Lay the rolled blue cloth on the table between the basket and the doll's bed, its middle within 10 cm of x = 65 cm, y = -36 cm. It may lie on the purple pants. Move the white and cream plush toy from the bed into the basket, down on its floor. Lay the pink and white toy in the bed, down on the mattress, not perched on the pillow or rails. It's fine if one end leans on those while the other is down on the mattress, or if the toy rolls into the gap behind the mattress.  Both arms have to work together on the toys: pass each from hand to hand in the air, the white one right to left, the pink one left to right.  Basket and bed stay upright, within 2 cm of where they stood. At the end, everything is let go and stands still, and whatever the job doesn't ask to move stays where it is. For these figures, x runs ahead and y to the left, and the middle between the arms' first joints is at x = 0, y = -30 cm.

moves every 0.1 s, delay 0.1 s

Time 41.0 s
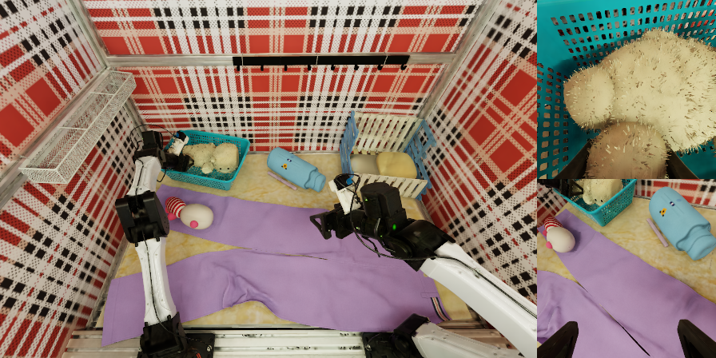C551 R540641342449562560584521549089 L418680430532568566590501456050

L492508502
L493506501
L494503500
L495502499
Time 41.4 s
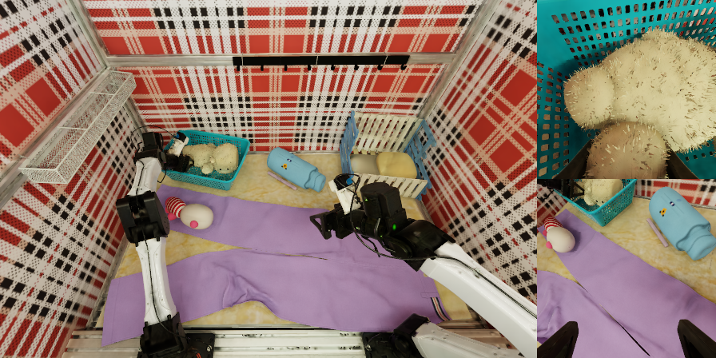C551 R540641342449562560584521549089 L417682431531568567590502456050

L497503498
L500504498
L501504498
L501503498
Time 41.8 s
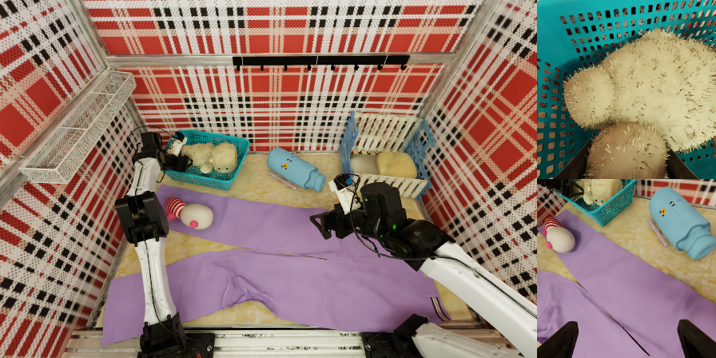C551 R540641342449562560584521549089 L416681431531567568590502457050

L501503497
L501503497
L501503497
L501502497
L501503497
L501502497
L501501498
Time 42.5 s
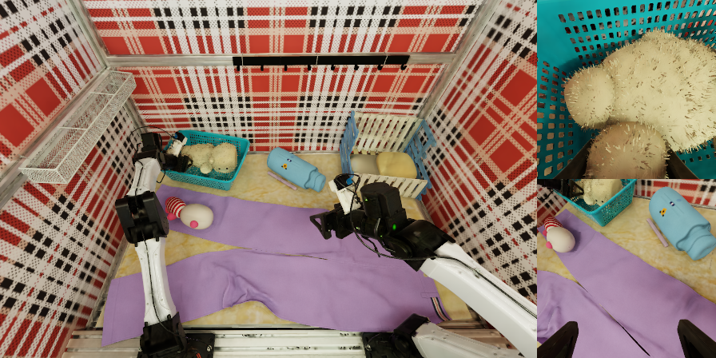C551 R540641342449562560584521549089 L416682431530567567591501458050

hold
hold
hold
hold
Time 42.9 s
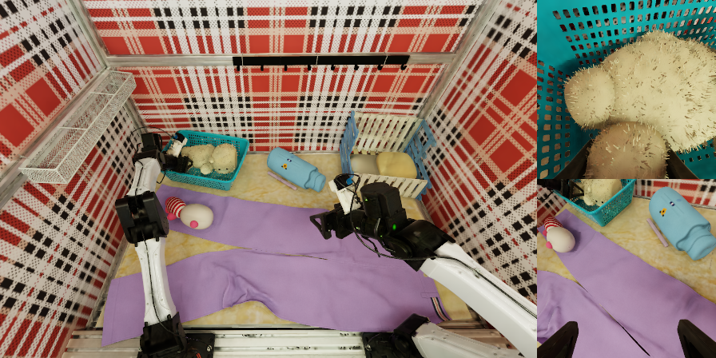C551 R540641342449562560584521549089 L416683430530568567591501458050

hold
L500499501500501500523
L500498501500501500523
L500498501500501500520
L500500502
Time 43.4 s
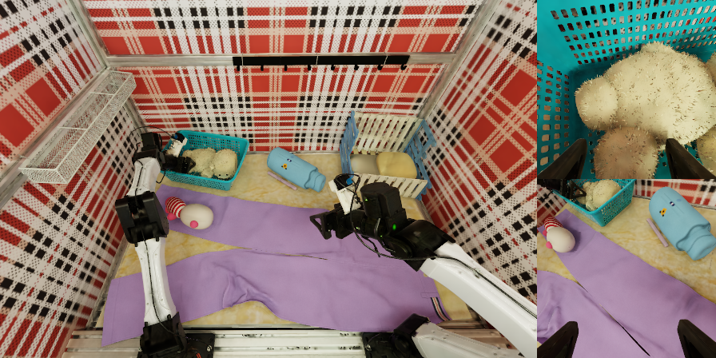C551 R540641342449562560584521549089 L416682430530569566591500458071

L500503502
L500504502
L498494497
L496482492
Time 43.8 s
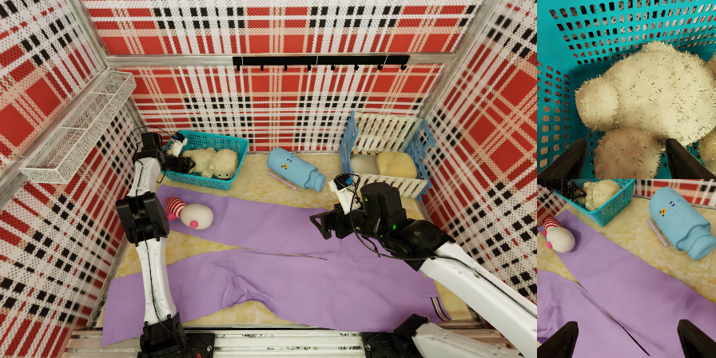C551 R540641342449562560584521549089 L416683430531569566591500457071

L493463481
L489446470501501501500
L493431460501506505518
L499421456503510509518
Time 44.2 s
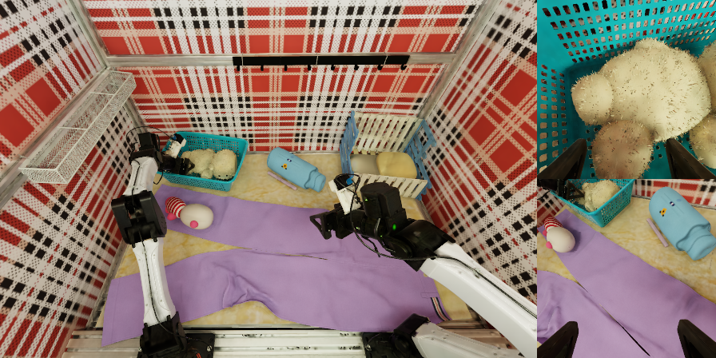C551 R540641342449562560584521549089 L415679425532571563590499456076

L512425451501516512510
L523436446499520513500
L527448445497522514500
L527455444496523514500
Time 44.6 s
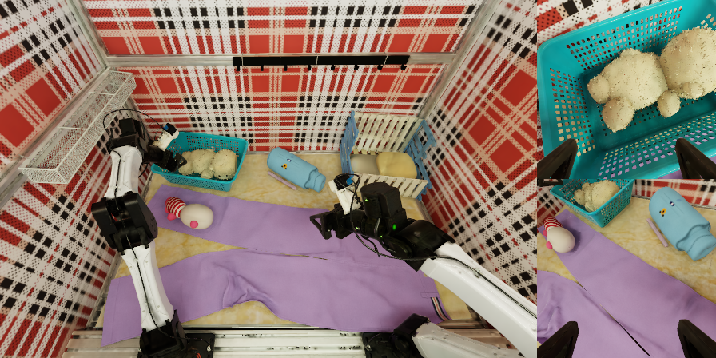C551 R540641342449562560584521549089 L415658413531573560583510445089

L525469449495524515500
L520478453496524516500
L517488457497524517500
L515494459497523518500
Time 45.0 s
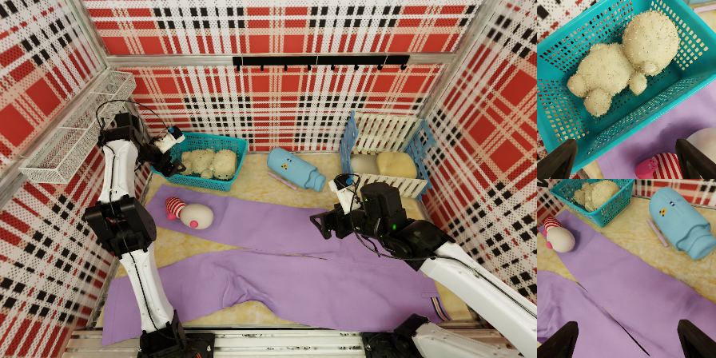C551 R540641342449562560584521549089 L421652400535580549566516427089

L514498460497523518500
L513499462498523519500
L512499463498524519500
L511499463498524519500
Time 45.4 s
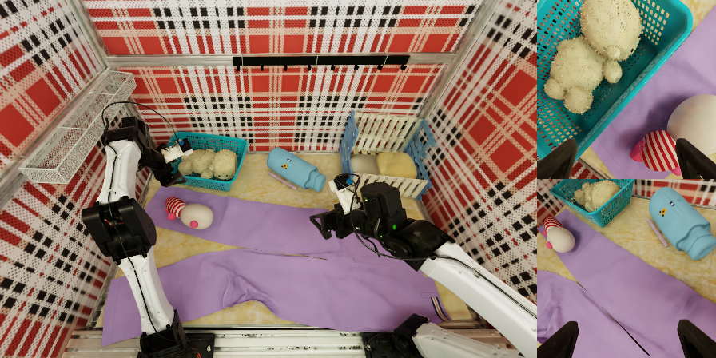C551 R540641342449562560584521549089 L425655390532587538545521413089

L510498465498524518500
L510499464498523518500
L509500464498523518500
L509500463498523518500
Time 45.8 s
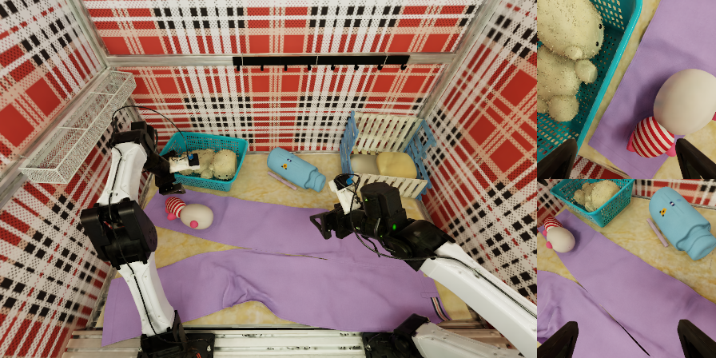C551 R540641342449562560584521549089 L429658382526592528520523405089

L508500464499523519500
L507501465499522519500
L504497475500516514500
L502498479501513512500
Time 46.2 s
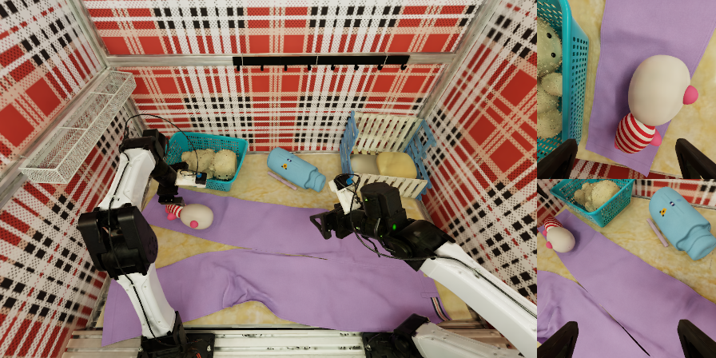C551 R540641342449562560584521549089 L433661372517597519494521402089

L500499481501511510500
L501502477500510510500
L503498481501509509500
L502496484502508508500
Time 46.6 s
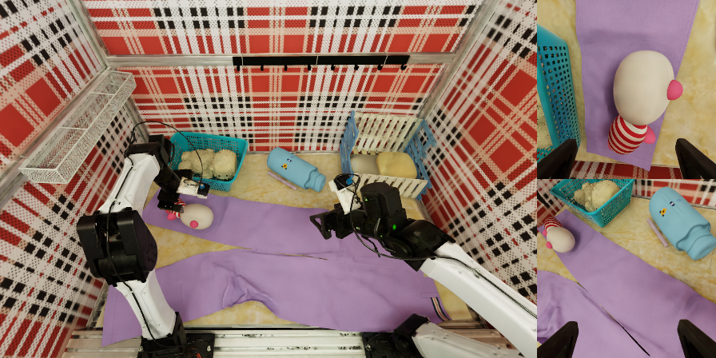C551 R540641342449562560584521549089 L433664367512598516482518403089

L501494488502505506500
L500495488501504505500
L501496487501504505500
L502497485500505505500
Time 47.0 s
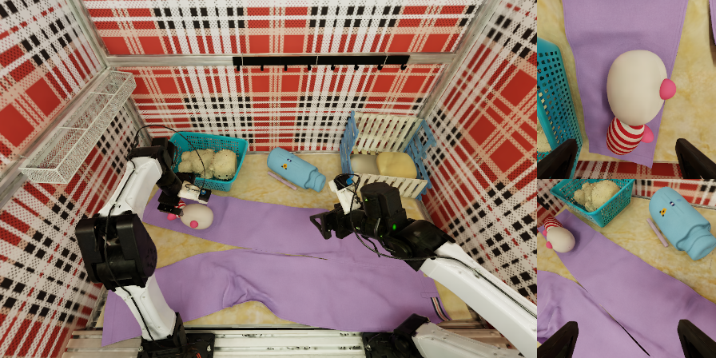C551 R540641342449562560584521549089 L434665365509598516475518405089

L503497484501505506500
L502495487501503505500
L501493489501502504500
L499492493501501503500
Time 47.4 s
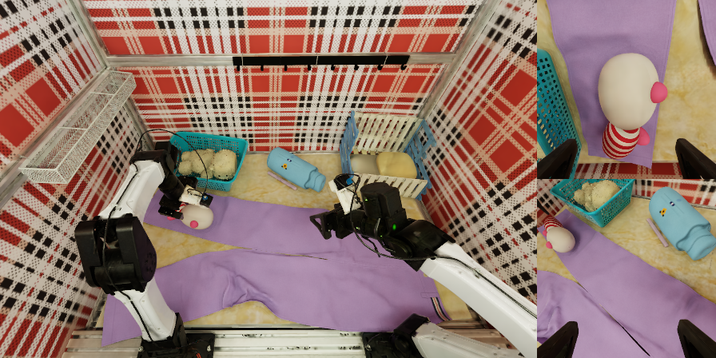C551 R540641342449562560584521549089 L434667363507599515471517406089

L499492492
L500492492
L500492492
L500494492
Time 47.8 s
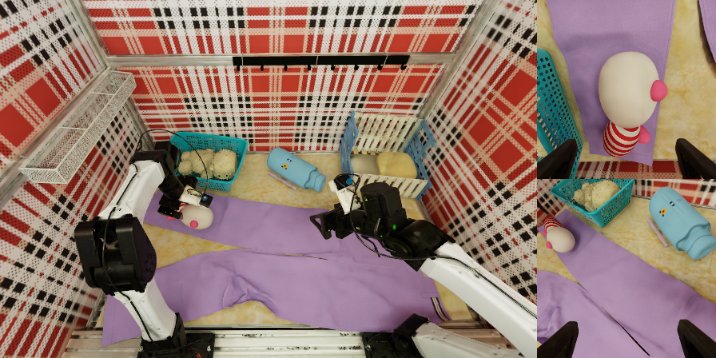C551 R540641342449562560584521549089 L434666363506599516470517406089

L500497494
L500500495
L500502497
L501502497
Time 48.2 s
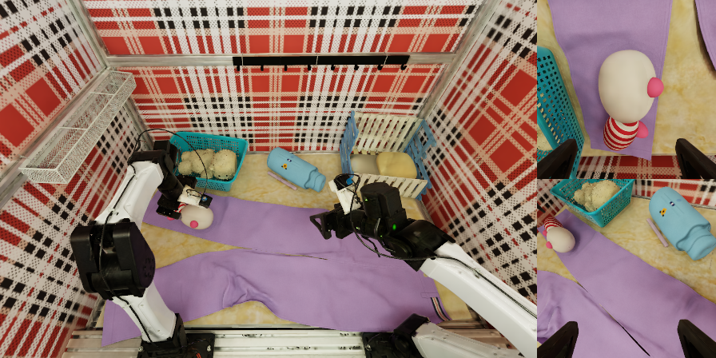C551 R540641342449562560584521549089 L434664361504598517470518406089

L501501499
L501501499
hold
hold
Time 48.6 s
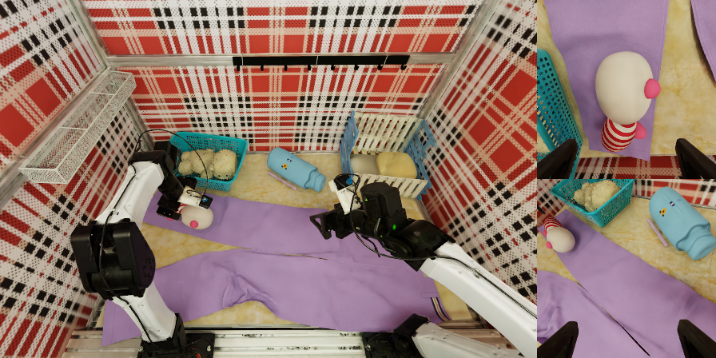C551 R540641342449562560584521549089 L434664361504599516469517406089

hold
L502515503
L505529506
L507541509
L505531513503498500500
L504534517504497500500
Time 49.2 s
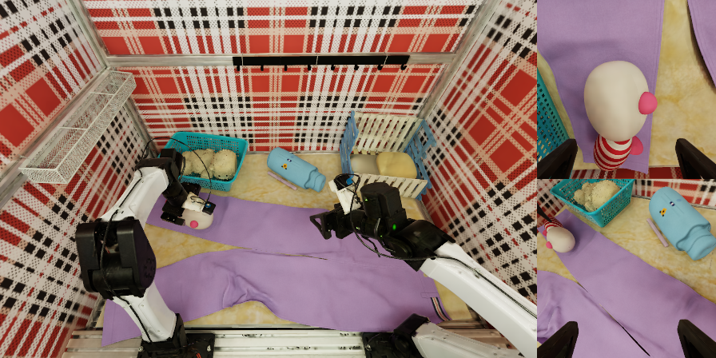C551 R540641342449562560584521549089 L436672359505599513468514406089

L504539518503497500500
L506546517502497500500
L505543516
L502536516503498500500
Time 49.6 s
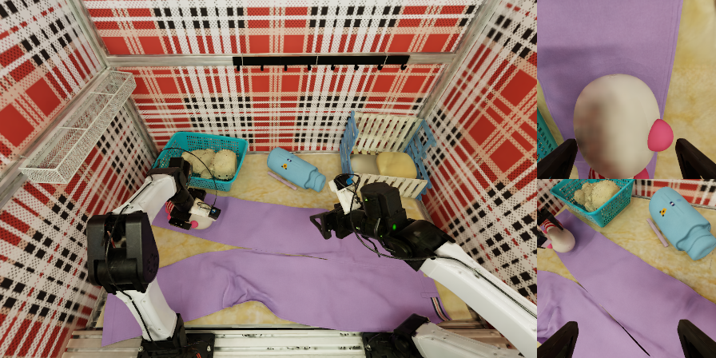C551 R540641342449562560584521549089 L438683361505599514469515406089

L500522515504498500500
L499516510
L499509508
L499507507
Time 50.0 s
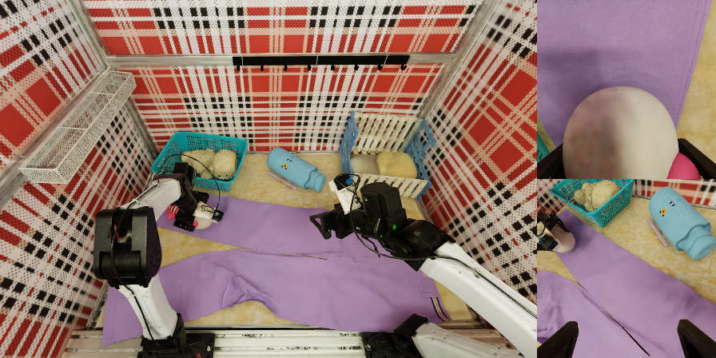C551 R540641342449562560584521549089 L439688364505599516469517406089

L499508505500498500460
L499508504499498500460
L499507503499499500460
L499505502499499500460
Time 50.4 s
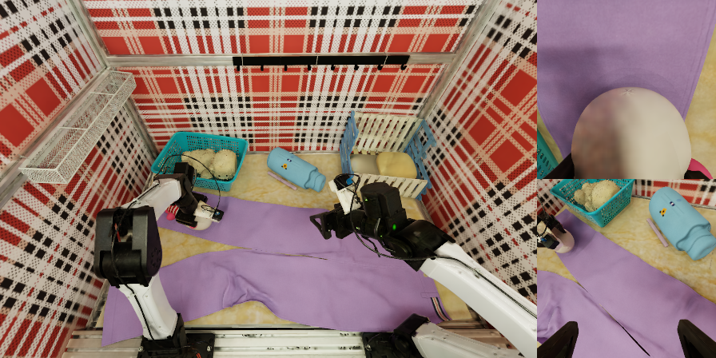C551 R540641342449562560584521549089 L438689364504598517470518406061

L500504502499500500460
L500504501499500500460
R495501500499501499500 L503495501499497499490
R490503501499503498500 L507487500498494497490
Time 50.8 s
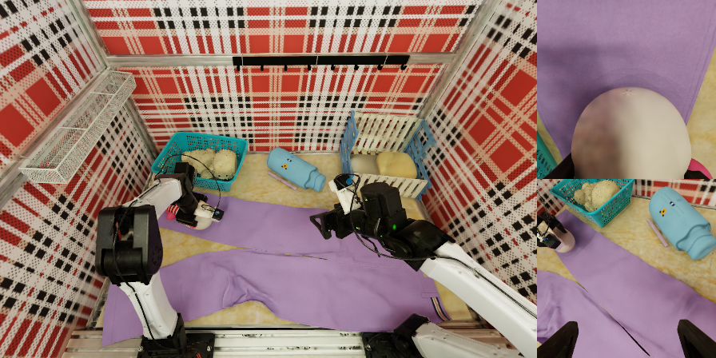C551 R540641342449562560584521550089 L438690365504598517471517406061

R482505502499505497500 L512473501497488495490
R479505505499508497500 L517461501496484494490
R481501508500509498500 L518457500497484493490
R485495511501509499500 L521457499496481492490
